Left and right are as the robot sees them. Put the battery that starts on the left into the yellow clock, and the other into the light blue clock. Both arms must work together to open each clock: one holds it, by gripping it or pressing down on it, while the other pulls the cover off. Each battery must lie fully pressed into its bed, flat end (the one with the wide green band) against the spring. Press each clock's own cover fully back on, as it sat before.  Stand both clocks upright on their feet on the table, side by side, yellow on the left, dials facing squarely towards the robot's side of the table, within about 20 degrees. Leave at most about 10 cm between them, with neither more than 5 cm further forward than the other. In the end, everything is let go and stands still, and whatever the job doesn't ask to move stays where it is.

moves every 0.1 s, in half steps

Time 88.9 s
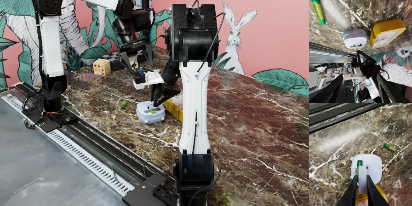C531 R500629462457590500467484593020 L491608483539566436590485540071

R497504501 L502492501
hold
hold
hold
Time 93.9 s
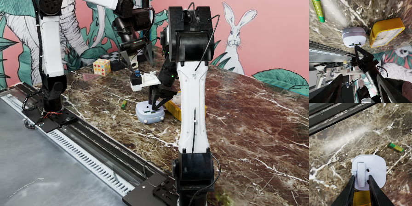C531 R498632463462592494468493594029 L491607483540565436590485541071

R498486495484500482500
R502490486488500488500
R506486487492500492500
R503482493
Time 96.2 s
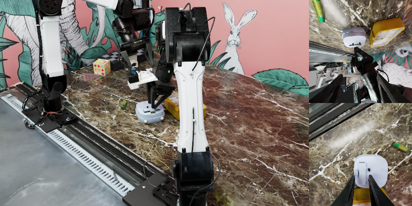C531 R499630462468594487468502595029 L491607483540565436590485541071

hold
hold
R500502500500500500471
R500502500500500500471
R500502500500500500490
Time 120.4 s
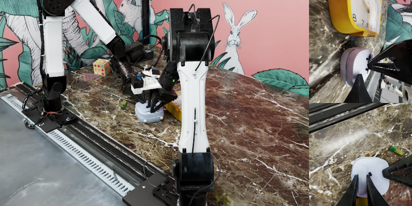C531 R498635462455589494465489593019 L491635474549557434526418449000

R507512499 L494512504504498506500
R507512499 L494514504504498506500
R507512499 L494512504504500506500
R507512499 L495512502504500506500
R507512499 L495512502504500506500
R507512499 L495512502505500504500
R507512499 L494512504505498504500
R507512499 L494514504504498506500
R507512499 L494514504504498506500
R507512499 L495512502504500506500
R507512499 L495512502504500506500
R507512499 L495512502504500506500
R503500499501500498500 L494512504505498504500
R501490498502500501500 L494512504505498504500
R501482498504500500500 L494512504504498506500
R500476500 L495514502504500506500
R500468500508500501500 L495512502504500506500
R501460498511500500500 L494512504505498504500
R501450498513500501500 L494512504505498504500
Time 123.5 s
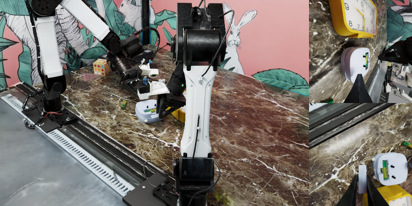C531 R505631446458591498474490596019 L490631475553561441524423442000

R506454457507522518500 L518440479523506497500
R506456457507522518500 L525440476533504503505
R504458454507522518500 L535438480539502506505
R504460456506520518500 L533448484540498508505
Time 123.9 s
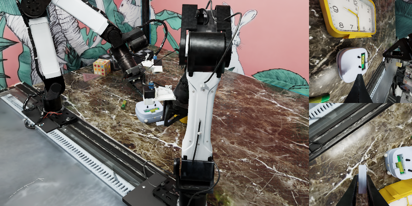C531 R509631436456590499484493598019 L493628471546574452526437427000

R504460456506520518500 L532460486541496511505
R496460474508516517500 L531468483540496513506
R488460488508510517500 L533472484540496513506
R481458503509506515500 L535482485542494514505
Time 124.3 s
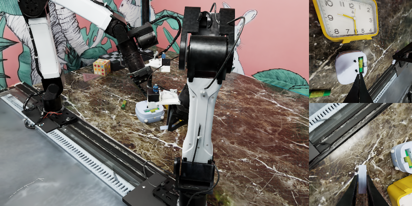C531 R512631431455589501489493599019 L497627468537588471529459413002

R480460507509506515500 L530488485541494516500
R482460506509504515500 L527492488539494515505
R482460506509504515500 L525490493535492511505
R485464504508504512500 L519488497527492507500
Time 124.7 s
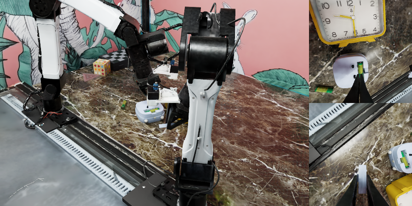C531 R510629431452588503491491599019 L500630465526596492531484406002

R487472505505504509500 L516486498522494505500
R492482508502502505500 L518486494517494501500
R497492507 L519488491515496500500
R499496506 L518488488514496502500
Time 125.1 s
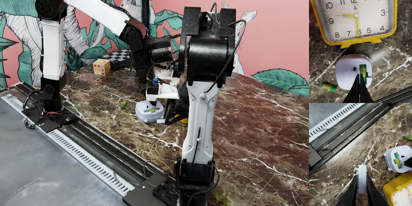C531 R509626431449586505492489599019 L500632466520598506533499406002

L518484488509496499500
L517478490502496494500
L513474490497498492500
L514474488494498493500
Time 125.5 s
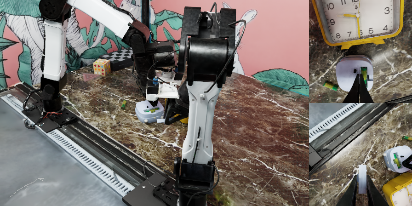C531 R509625431449586505492489599019 L500633466518598512533505406002

R502504501 L514474487492498492500
R502504501 L515474485491500492500
R502504501 L513478486492500492500
L508482486492500494500
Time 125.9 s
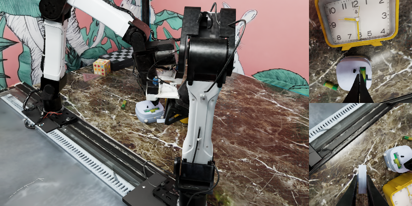C531 R509626431449586505492490599019 L502632465519598511534504406002

L507484490493500495500
L505486493495500496500
L502490496
L501492498
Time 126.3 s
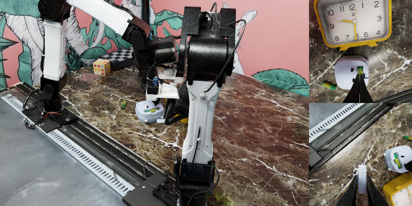C531 R509626431449586505492490599019 L502630464521597509534501406002

hold
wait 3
L499512502500496500500
L499522502500492500500
L497526503500492500500
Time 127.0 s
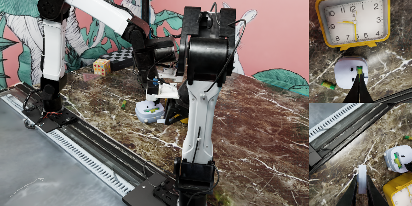C531 R509626431449586505492490599019 L503630464522597508536500407002

L495530502
L489534504
L489534504
L488536503
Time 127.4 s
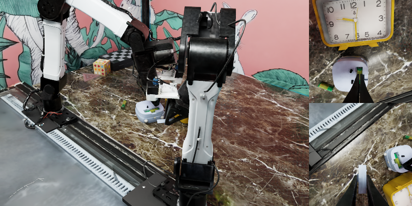C531 R509626431450586505492490599019 L502632464522597508537499407002

L488536503502500505500
L488536503503500508500
L489536504503500508500
L488542503502500510500
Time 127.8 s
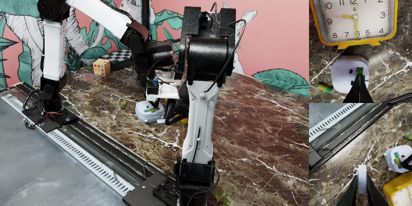C531 R509626431450586505492490599019 L502633464522597508537499407002

L485548504502500512500
L483548504503500514500
L483542504502500512500
L476548505502500516500
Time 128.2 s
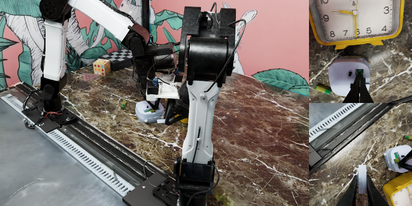C531 R509626431450586505492490599019 L501635464520598508537500407002

L470554504501500518500
L470556504500500520500
L470554504501500518500
L470554504501500518500
L481540503502500512500
L494526504502500505500
L494524504
L496522505501500503500
L496522505
L496522505
L497522503
L497522503
L494522504
L492522503
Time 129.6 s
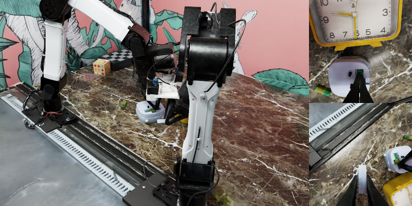C531 R509626432450586505492490599019 L502636464521597508537500407002

L490522502502500505500
L490522502502500505500
L490522502501500507500
L490522502501500507500
L490522502501500507500
L490522502501500507500
L490522502501500507500
R501500487 L496506500501500503500
R501500477 L500492500499500497500
R502500466 L504488502496500509500
R501500457 L507486505493500521500
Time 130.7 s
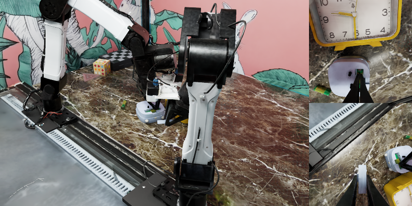C531 R510626430450586506493489599019 L502635464520598508537499407002

R501500452 L511484505489500530500
R502502451 L505488509489500536500
R501502448 L483496504487502545500
R501502448 L468498499486502548500
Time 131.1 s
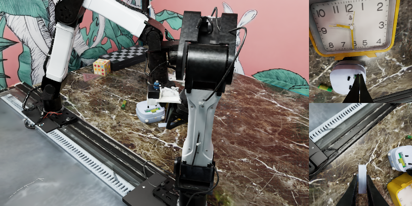C531 R510625425450586507493488599019 L508633464508600502539499408002

R499502456 L464500498488504538500
R499502467 L460498498487502540500
R498504475 L462496497486502544500
R497504477 L473500497488502534500
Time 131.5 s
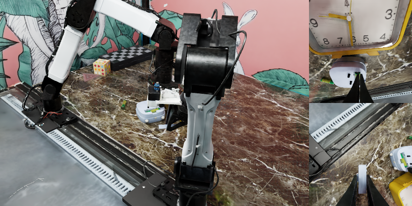C531 R510625423450586507493488599019 L506633464493600497539500408002

R497504477 L472506499491502527500
R497506477 L465510500496502520500
R499504482 L473512502498502514500
R500502489 L480512502499502513500
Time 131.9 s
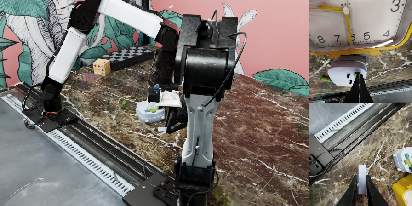C531 R510626421449586505492489599019 L505634464489599495538500408002

R500500496 L480518502499502513500
L481522503499502513500
L481520503499502513500
L483516504500500511500
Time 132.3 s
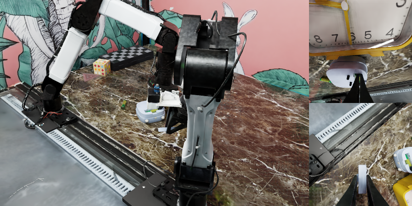C531 R510626420449586505492490599019 L505635464487599495538500408002

L483516504500500511500
L483516504500500511500
L483516504500500511500
L483514504500500511500
L483514504500500511500
L484514502500500511500
L484512502501502509500
L487508501499502508500
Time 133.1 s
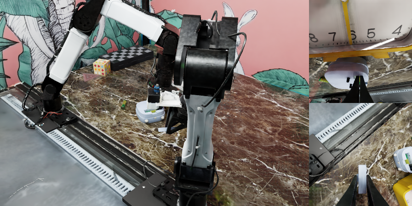C531 R510626420449586505492490599019 L504637464485599494538500408002

L491502501
L491502501
L491502501
L491502501
L491502501
L491502501
L491502501
L491502501
L491502501
L491502501
L491508501
L488514502501500507500
L488516502501500507500
L488522502501500507500
L488528502502500510500
L488530502502500510500
L487530501502500510500
L487530501502500510500
L487530501502500510500
L488530502502500510500
L487530501502500510500
L488530502502500510500
L488530502502500510500
L488530502502500510500
L487530501502500510500
L487530501502500510500
L487530501502500510500
L487530501502500510500
L487530501502500510500
L488530502502500510500
L488530502502500510500
L493516501500500504500
L500502500500500500500
L500494500501500498500
L500486500500500496500
L500476500499500493500
L500464500500500489500
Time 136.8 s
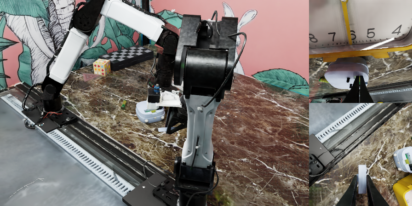C531 R510626421450586505492490599019 L503637464485599493538500407002

L499452502499500487500
L502442501501500483500
L506436501500500480500
L511430500499500478500
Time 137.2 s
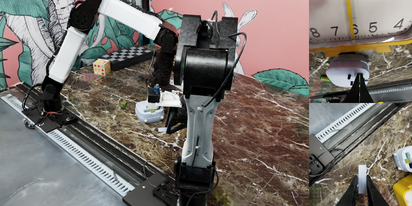C531 R510626421450586505492490599019 L502635464486599493538499408002

L507430505493486482507
L502436512483472488507
L497440516479460493511
L494442515476454496508
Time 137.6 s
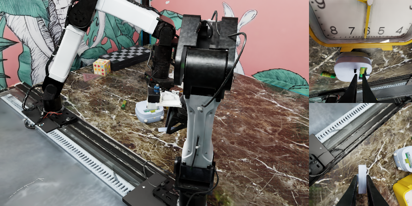C531 R510626421450586505492490599019 L502632467487598486549494413012

L494440508473452497512
L492436503471452496508
L492436503471452496511
L492436503471450496507
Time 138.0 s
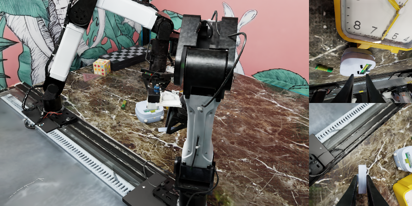C531 R510626421450586505492490599019 L500629471488595471569487429026

R494490524502496501500 L495438502471450496511
R487480546503490499500 L495438502473450497508
R483476571504486500500 L497438503473452497511
R479474580504484500500 L494436504473452497508
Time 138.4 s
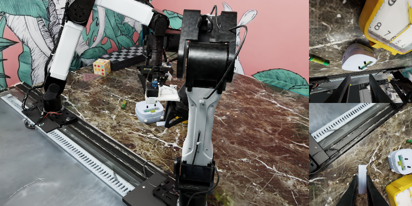C531 R509624428450586504487488598019 L498627473493590457585483450040

R478484577504486500500 L496436505471450496511
R476490577502486501500 L496436505470450498508
R474496576502484501500 L498436506473450497511
R474498580503484499500 L498438504473452497508
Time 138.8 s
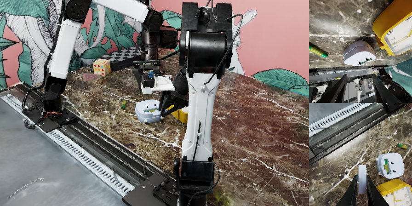C531 R505623440449586501480487597019 L496624476501583445595483475054

R473502578504484500500 L498438504473452497511
R474502576504482500500 L503438508474452495508
R476510572503482499500 L505438509474452495511
R479514565502482501500 L508440508476454494508
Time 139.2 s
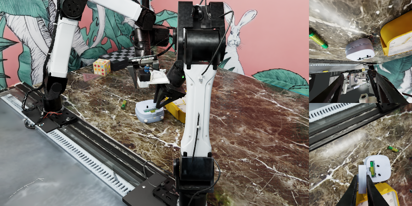C531 R502625454450586500473485595019 L493621479511576436599487501068

R482514542500484500500 L509442504482464492500
R486514529500486500500 L510444502484470491500
R485512524500488500500 L511448500487474490500
R485512524500488500500 L510450502489476491500
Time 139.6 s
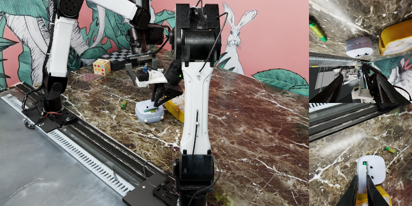C531 R500627460450586498468484593019 L493620480519571432598490517070

R487514520498490499500 L510452502491478490500
R488512517498490499500 L510452502494482489500
R488510512498492499500 L508452501495484487500
R491506507498492499500 L507450503491480490500
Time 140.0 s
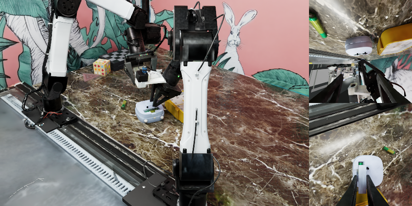C531 R499629463450586497466483592019 L492619481523569431597493525070

R493502501498494499500 L506450507489474491500
R494502499 L505448509486470492500
R494502499 L508450506491476492500
R494500499 L513452501494484489500
